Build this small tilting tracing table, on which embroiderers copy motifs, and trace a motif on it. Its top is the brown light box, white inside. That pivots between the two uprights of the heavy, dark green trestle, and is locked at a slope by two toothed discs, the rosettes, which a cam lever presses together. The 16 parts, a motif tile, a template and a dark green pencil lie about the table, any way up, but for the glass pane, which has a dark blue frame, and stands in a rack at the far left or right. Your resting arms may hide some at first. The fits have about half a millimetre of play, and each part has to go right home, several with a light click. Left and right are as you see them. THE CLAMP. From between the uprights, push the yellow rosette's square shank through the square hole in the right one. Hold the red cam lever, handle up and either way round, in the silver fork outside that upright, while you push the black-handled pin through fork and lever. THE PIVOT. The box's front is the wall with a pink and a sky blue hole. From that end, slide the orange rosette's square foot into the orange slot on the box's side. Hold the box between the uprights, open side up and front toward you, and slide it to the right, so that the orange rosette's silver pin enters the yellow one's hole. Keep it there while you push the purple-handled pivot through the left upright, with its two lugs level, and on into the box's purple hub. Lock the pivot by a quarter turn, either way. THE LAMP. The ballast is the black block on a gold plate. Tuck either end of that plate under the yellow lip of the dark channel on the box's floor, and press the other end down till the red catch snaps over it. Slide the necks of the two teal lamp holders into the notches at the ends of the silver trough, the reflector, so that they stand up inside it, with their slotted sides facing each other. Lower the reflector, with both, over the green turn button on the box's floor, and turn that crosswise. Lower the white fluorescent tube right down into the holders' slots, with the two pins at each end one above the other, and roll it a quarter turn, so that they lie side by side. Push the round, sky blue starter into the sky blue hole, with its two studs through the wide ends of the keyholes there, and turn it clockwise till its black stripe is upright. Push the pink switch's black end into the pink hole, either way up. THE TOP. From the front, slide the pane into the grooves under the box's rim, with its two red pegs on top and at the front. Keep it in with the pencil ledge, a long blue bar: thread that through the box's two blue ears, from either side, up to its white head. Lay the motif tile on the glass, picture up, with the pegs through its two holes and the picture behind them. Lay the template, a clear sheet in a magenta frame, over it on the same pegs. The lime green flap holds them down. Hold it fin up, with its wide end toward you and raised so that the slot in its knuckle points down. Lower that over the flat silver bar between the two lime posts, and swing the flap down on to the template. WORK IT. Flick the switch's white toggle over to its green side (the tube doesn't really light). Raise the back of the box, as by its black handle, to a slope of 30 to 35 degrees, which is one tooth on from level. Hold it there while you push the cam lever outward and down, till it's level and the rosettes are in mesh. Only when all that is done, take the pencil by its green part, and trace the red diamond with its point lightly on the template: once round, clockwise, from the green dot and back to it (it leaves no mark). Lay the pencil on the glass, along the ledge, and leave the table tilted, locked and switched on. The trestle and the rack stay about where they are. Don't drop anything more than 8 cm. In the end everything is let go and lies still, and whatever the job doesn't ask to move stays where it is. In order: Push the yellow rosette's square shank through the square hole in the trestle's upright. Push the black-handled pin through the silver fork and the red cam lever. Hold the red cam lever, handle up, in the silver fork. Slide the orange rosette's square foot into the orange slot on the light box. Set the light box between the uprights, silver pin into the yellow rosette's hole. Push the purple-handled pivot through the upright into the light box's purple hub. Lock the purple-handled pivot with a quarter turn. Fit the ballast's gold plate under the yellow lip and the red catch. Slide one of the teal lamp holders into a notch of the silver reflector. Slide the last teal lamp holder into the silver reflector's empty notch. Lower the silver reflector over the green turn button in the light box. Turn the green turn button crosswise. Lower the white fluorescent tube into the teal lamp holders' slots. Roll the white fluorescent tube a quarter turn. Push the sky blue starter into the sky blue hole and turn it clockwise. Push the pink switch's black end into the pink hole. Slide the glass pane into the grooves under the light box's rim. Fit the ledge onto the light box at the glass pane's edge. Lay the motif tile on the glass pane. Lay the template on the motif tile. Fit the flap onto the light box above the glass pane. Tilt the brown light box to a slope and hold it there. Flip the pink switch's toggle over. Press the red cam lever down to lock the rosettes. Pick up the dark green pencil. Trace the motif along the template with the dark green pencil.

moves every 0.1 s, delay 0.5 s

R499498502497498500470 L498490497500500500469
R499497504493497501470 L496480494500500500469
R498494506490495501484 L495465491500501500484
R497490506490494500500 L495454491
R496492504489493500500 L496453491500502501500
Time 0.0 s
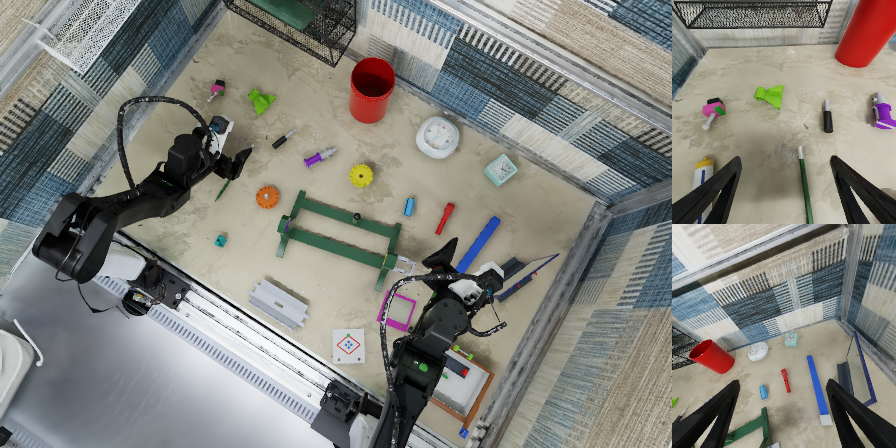C580 R564733277554531579573530438090 L436783353547557567582499443091

R494498501487492501500 L501456491496506503500
R493500500486491502500 L504461490492509507500
R492501498485491502500 L507461489490512508500
R494501497488493501500 L504474488491510507500
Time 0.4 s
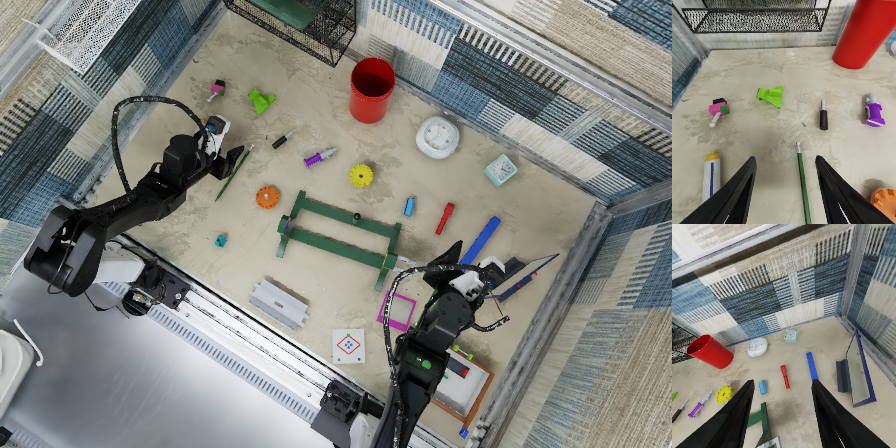C580 R564732279551537578574527439061 L435776351547557568582499443061

R492502495488492501500 L501476481490511507500
R491503493487491502500 L499474477489512508500
R489501492486489502500 L500462476490513507500
R491500494490491501500 L500467481493511505500
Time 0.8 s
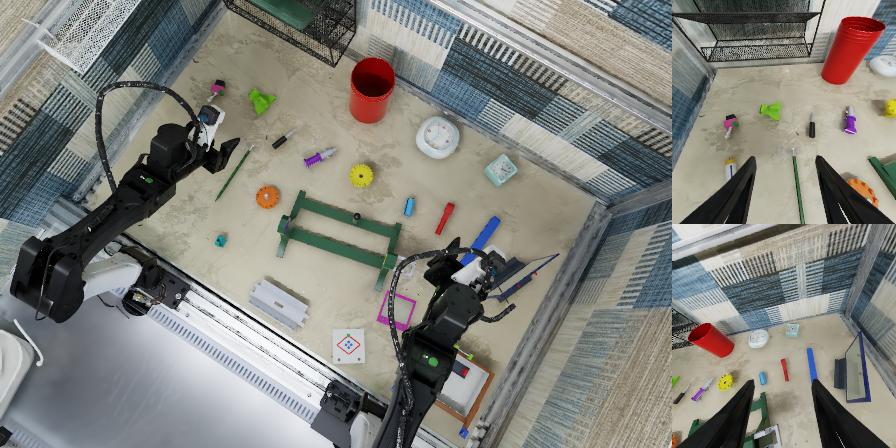C580 R562731279544547577578521442061 L437760351550559564579500439061

R489503491490490502500 L497474475492511505500
R487506489489489502500 L494478469490512506500
R485503487488488502500 L494469466490513506500
R488500490491490501500 L495472473492510504500
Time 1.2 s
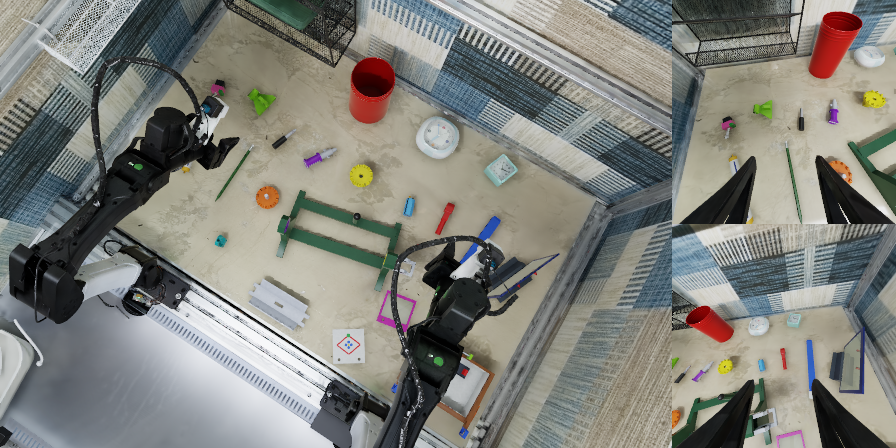C580 R560731278538556574583516446061 L438750347552567554572499431061

R486502488491489502500 L493479468491511503500
R484506485490488502500 L490487461489512504500
R481507483490486503500 L489483455488513504500
R485504487492488502500 L492483464492511502500
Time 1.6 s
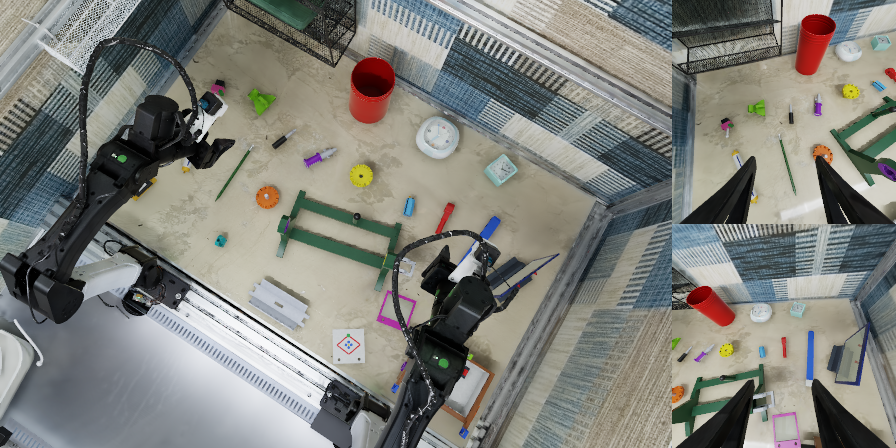C580 R557732275531563571586512451061 L438742342553572545566498425061

R480505482492486503500 L491498463492510501500
R476506478492483503500 L490515461492510501500
R477506479494484503500 L491517466493509501500
R475505478496484502500 L494517475495507500500
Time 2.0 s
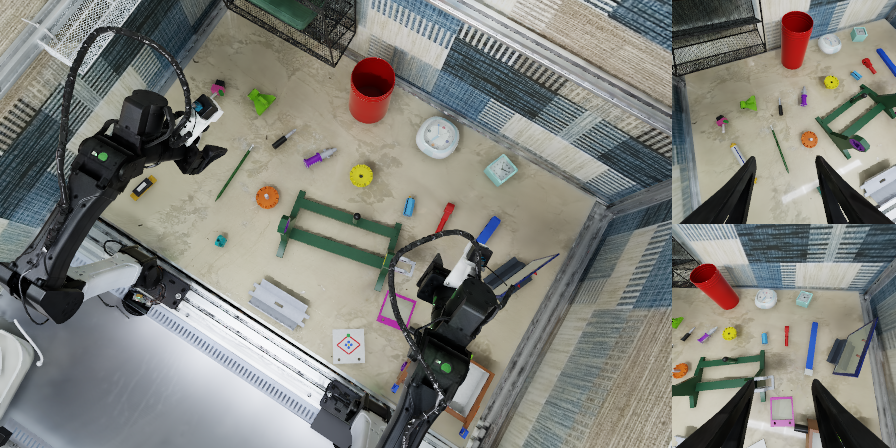C580 R554733272523570568591510459061 L437734334554576535559495419061

R475505478497485502500 L497513486498505499500
R475509479497485503500 L498513491499503498500
R478511481497487503500 L500508495500502498500
R483509486497490503500 L501502498502502497500
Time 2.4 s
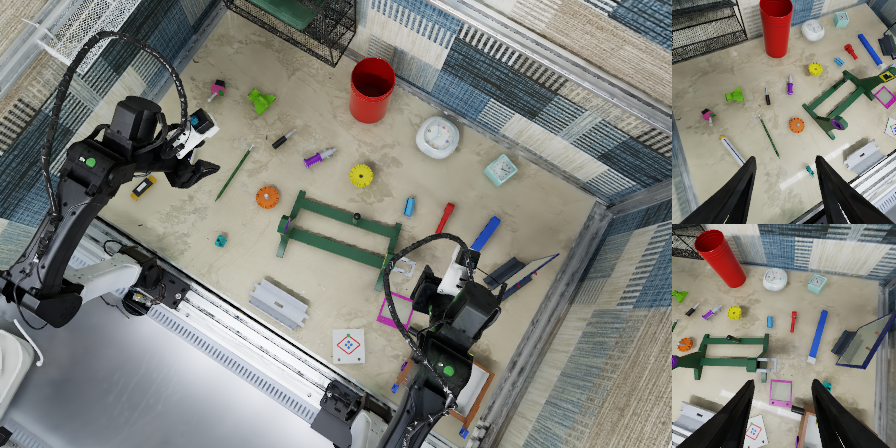C580 R548737266512577563595509471061 L434735323555580523551489415061

R485507488498492502500 L502498499502502497500
R487505490499493502500 L502496499502502497500
R487506489500493502500 L502495498502501497500
R488506489500494502500 L502495498501501497500
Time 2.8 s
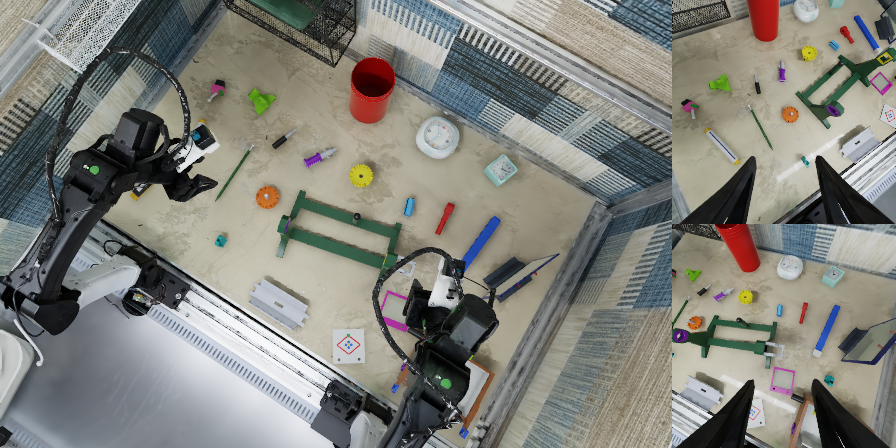C580 R543739261503578562598509483061 L433741319554582518549487414061

R488505490500494503500 L501496498501501497500
R488505490499494503500 L501496498501501497500
R489504492499495503500 L501498499
R490503493499496502500
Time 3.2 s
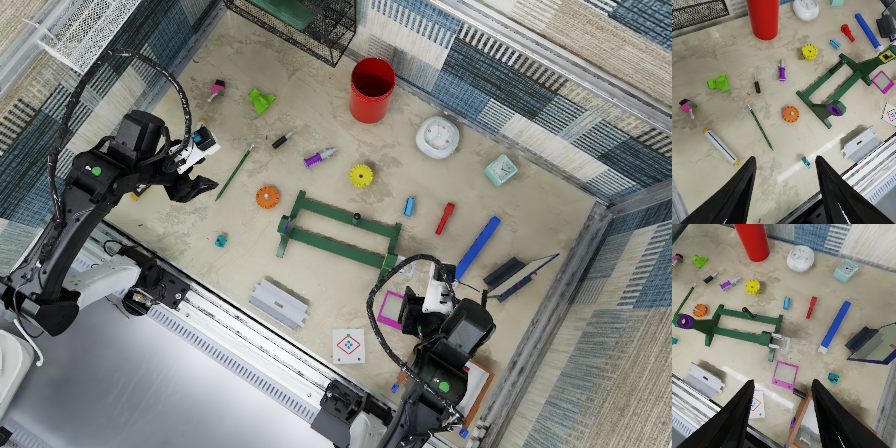C580 R541740259499579561599510488061 L433742320554582519549487414061

R492502494500497502500
R493501495500497502500
R493501495500498502500
R494501496
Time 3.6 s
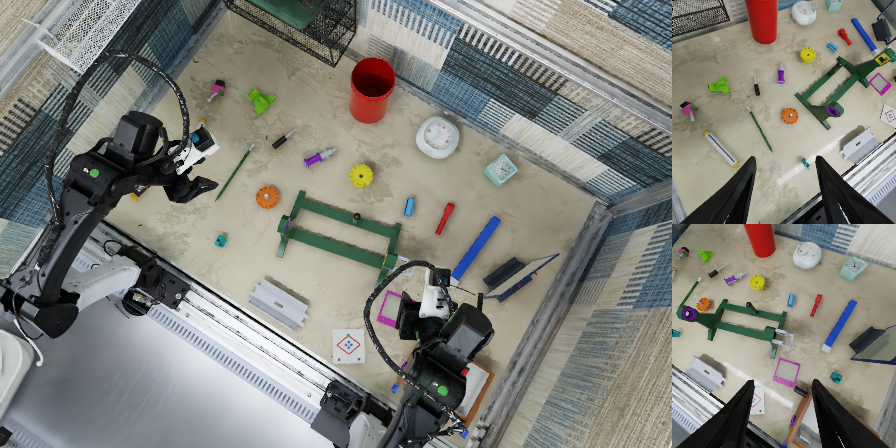C580 R539742257496579561599510492061 L433741319556581519548487413061

R495501496
R497501497
R498501499
hold
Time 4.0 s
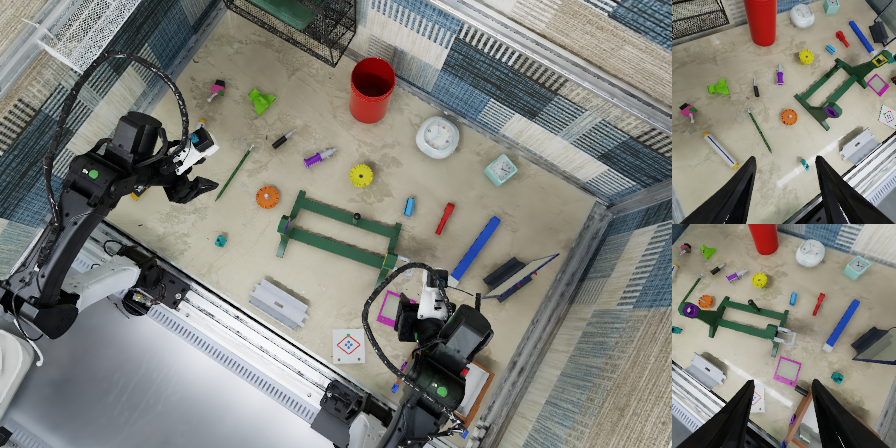C580 R538742256495579560599510494061 L433740319557580519547487413061

hold
hold
hold
hold
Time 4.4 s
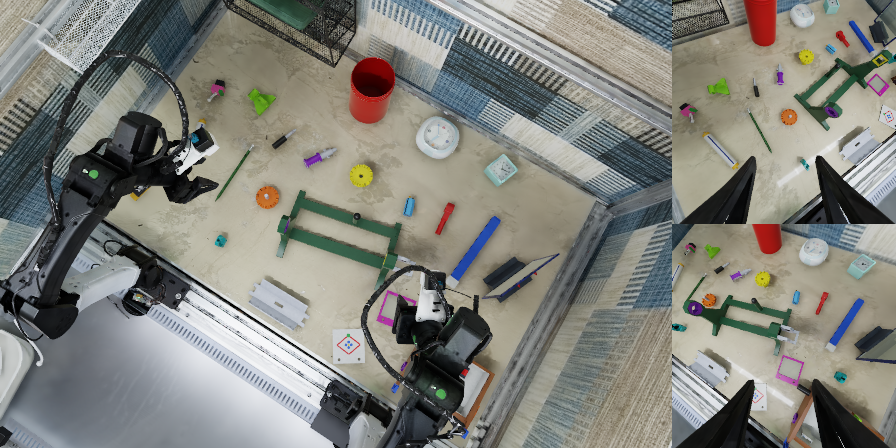C580 R537742255494579560599512495061 L433740319557580519547487413061

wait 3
R501503514501497499516
R501507529502495499516
R502508533502494499509
R501510539502494498500
R500508543504494497500
R499507547505493497500
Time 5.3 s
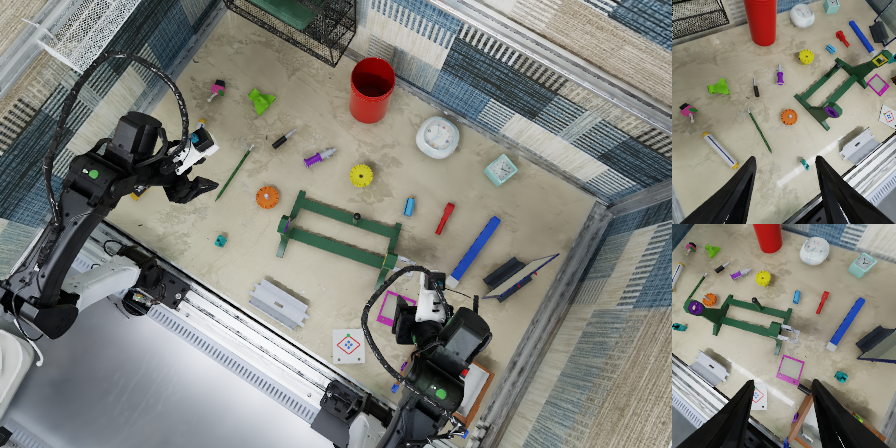C580 R537742255493579560599512495064 L433740319557580519547487413061

R499507550506493497500
R499506551506494496500
R497502553508493496500
R495500553508493495500
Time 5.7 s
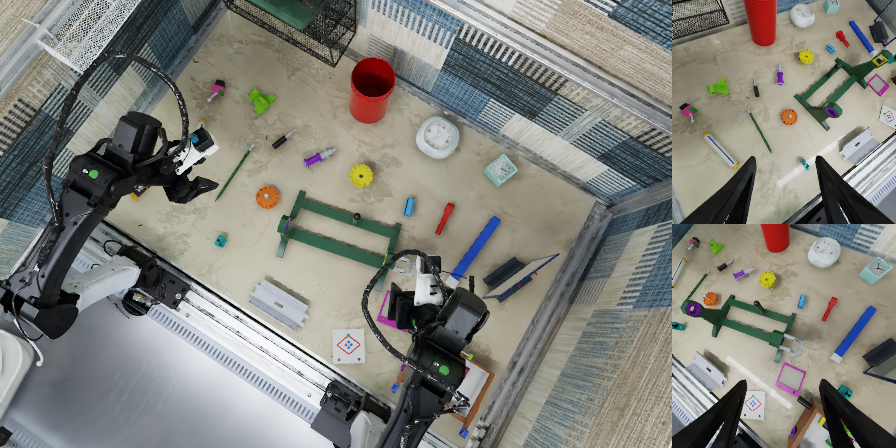C580 R536746264488580559599513503076 L433740319557580519547487413061

R494501553508494496500
R492501552508494496500
R491503552508494496500
R490503552507494496500
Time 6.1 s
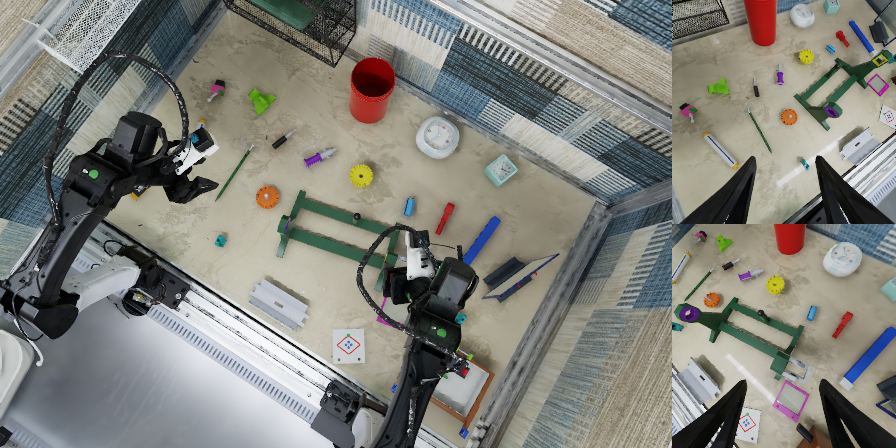C580 R533753276482579558598513512076 L433740319557580519547487413061

R490503552507494496500
R490502552507494496500
R490502552507493496500
R489503551507493496500
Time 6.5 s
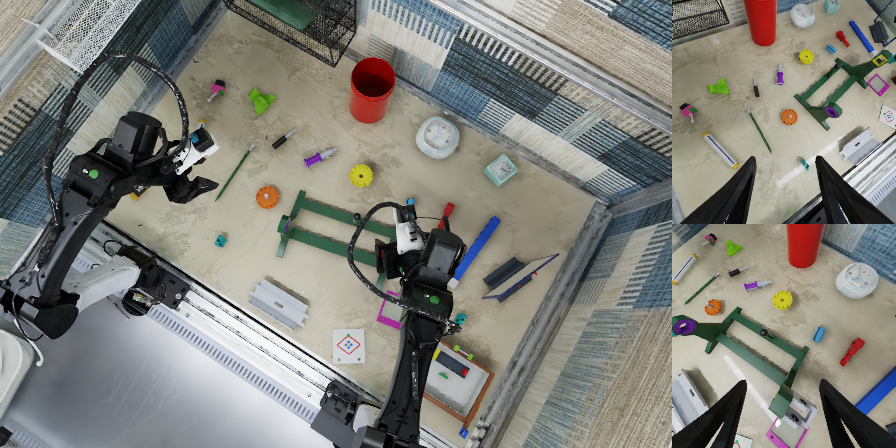C580 R528757291477577560597511523076 L433740319557580519547487413061

R488505552507492496500
R487506551507491497500
R488507550506491497500
R487512547506491497500
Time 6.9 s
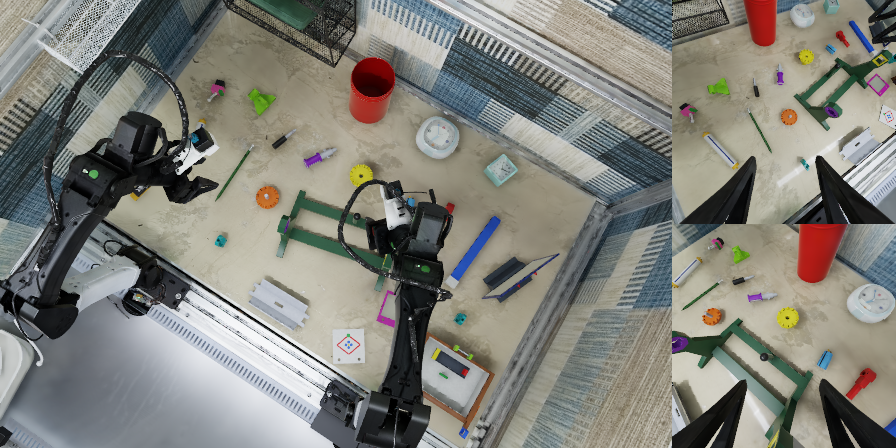C580 R523760304473575560595509531076 L433740319557580519547487413061

R485518543506491498500
R485521538505492498500
R488516529504493498500
R491515522505495498500
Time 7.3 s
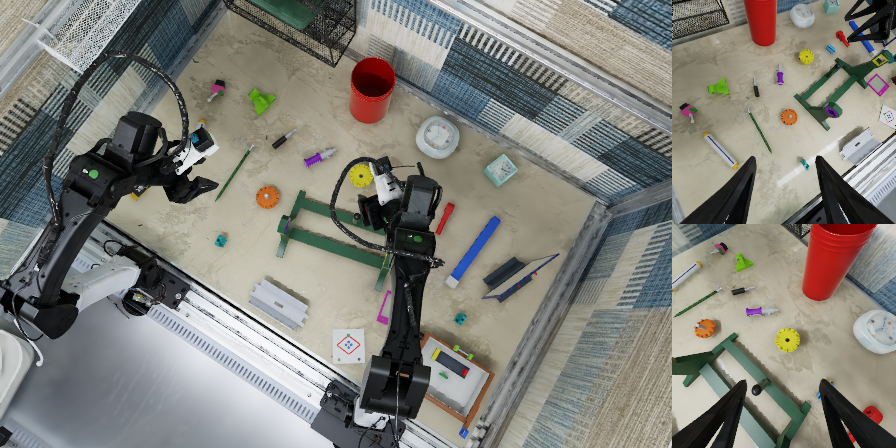C580 R520763319470574561592506538076 L433740319557580519547487413061

R494513517505496499500
R495515515505497499500
R494520512503497499500
R494523509
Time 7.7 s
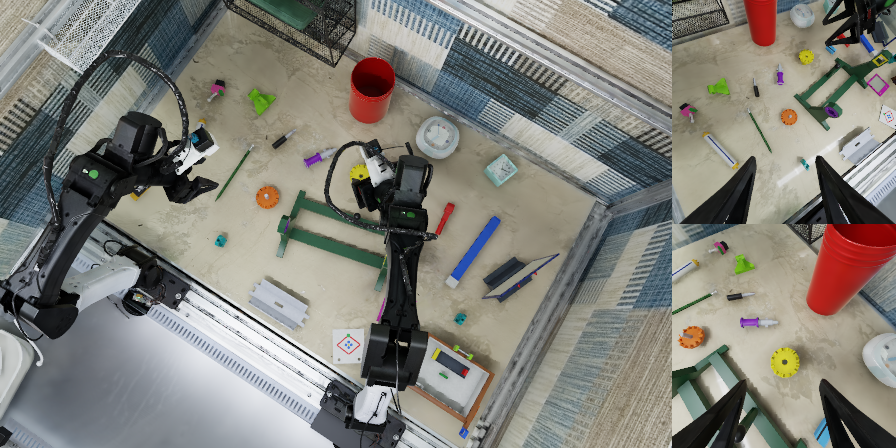C580 R516770328467573560590504544076 L433740319557580519547487413061

R494522508
R494521507
R494520507
R494520506
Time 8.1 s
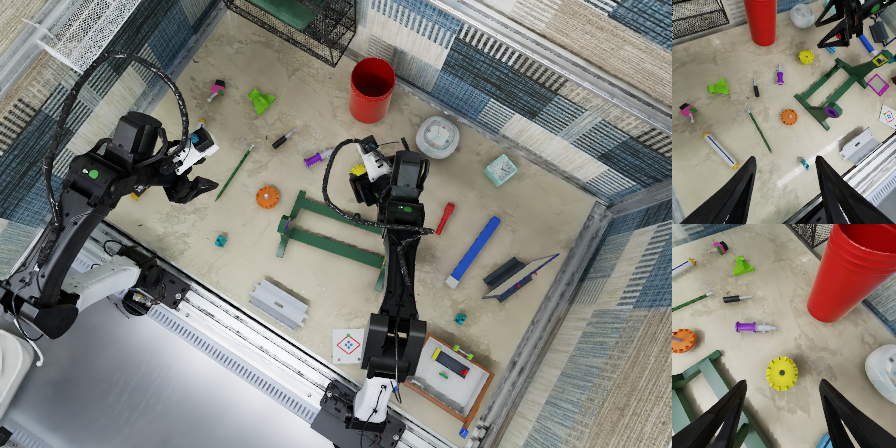C580 R516772331466571562589502546076 L433740319557580519547487413061

R495519506
R495517506
R496514505
R495513504
